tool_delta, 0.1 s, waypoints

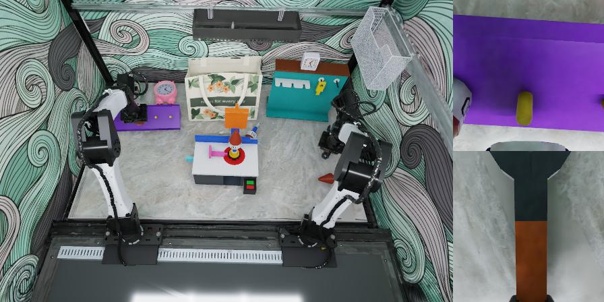R 434 881 542, 15 94 30, 91 -1 -42, 18. L -359 854 660, -3 95 30, 99 0 10, 44. Camera 931, 1 86 51, 100 -1 0

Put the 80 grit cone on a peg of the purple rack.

R500500500500500500482 L501499508500500500456
